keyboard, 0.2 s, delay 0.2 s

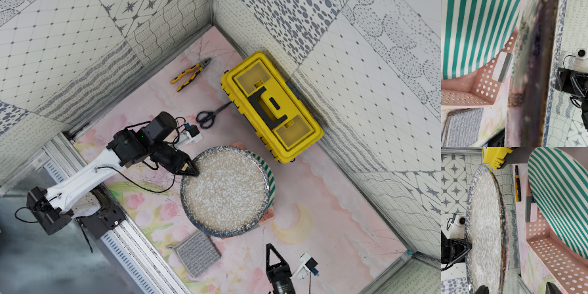R 147 991 -226, -28 28 92, 12 96 -26, 39. L -81 964 0, 72 51 -48, 45 -86 -24, 11. Camera 1210, 0 100 8, 100 0 0

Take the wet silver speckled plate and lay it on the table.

R> d15 f13 w44 i5 q10 l8 L> a37 f8 w19 q9 j2 x11
